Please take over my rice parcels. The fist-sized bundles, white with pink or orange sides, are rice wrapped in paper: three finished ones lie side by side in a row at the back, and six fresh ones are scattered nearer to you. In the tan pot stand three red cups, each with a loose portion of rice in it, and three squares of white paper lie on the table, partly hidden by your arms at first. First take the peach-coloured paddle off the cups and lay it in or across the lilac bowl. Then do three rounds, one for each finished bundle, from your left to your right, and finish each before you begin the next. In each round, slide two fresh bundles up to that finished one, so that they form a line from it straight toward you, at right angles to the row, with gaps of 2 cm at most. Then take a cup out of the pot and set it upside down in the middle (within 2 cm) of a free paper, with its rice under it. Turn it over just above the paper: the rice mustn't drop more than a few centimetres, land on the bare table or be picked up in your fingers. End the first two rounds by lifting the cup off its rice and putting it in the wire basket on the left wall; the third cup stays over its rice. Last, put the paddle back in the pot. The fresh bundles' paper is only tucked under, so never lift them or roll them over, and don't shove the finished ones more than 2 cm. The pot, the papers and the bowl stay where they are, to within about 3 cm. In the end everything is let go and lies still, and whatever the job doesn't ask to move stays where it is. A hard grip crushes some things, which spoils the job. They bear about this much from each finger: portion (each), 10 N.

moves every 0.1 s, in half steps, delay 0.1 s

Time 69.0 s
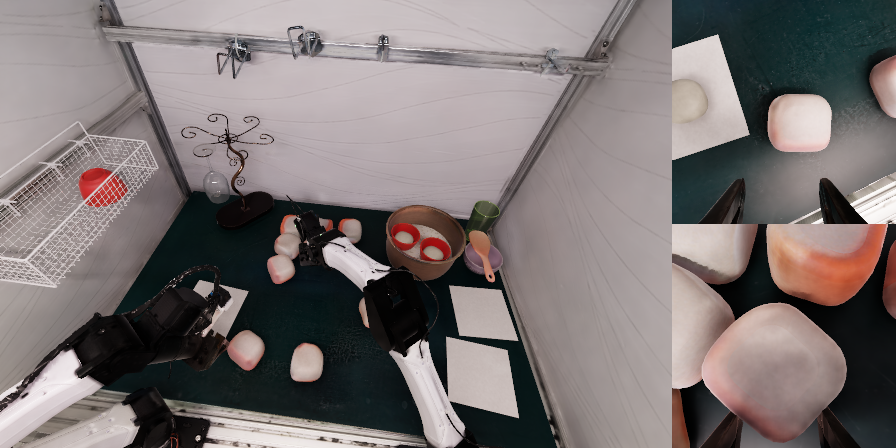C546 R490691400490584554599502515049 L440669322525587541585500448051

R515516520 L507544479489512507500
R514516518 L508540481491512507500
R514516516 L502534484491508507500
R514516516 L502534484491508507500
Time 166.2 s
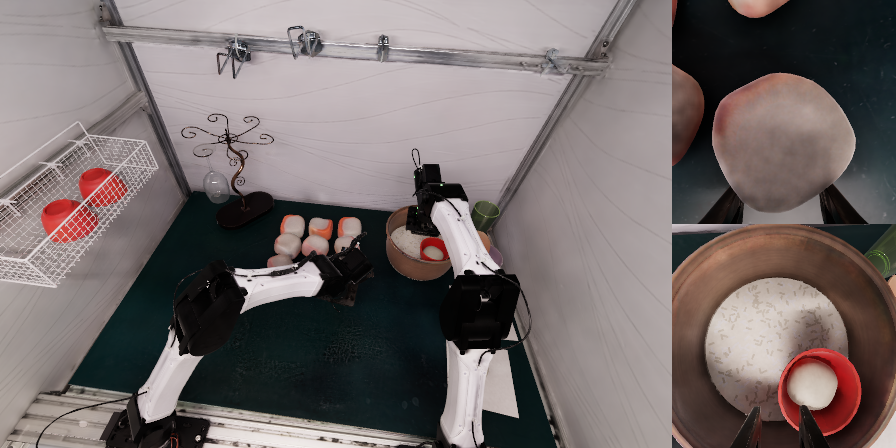C546 R569660398522589540596489473025 L510693370512589544597499475051

R504508498 L506508535
R500496498 L508510533502500502500
R500496500 L508510531
R500496500 L508512529
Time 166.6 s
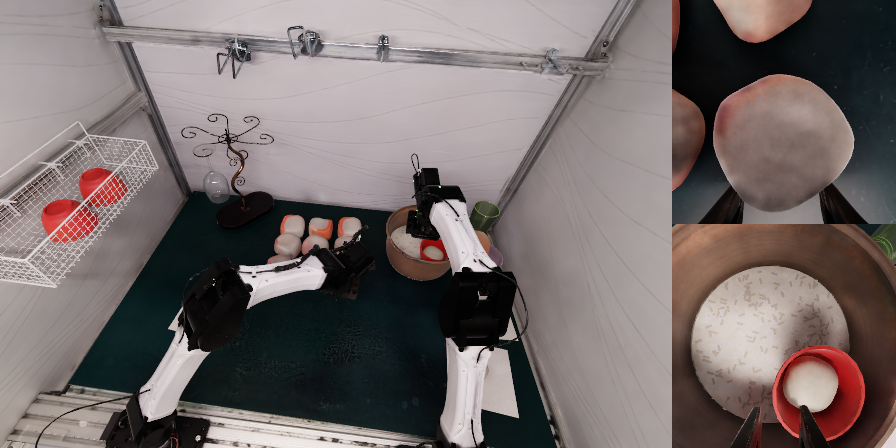C546 R570662398523589539595488472025 L511692374512589544597499476051

R498496500 L505510528
R498496500 L505512528
R498496500 L505512528
R500496500 L505512526502498502500
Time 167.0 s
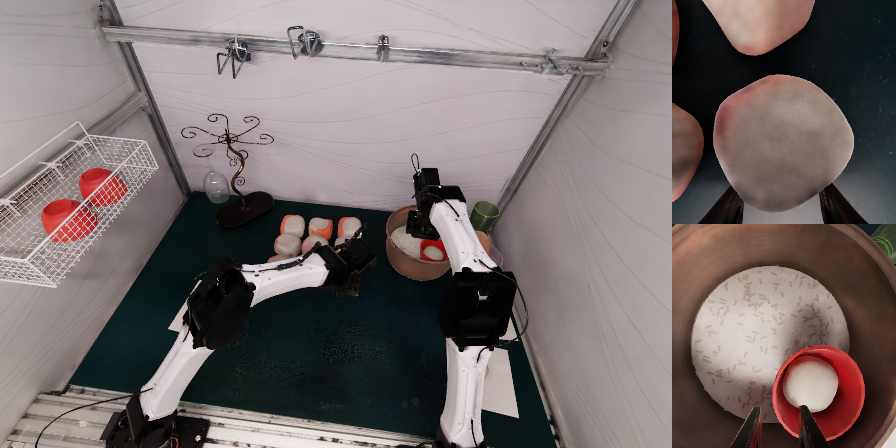C546 R570662398523589539595488472025 L512692376512589544597499476051

R500496498 L503512522
R498496500 L500512516
R498494500 L500512514
R498492502 L500512514
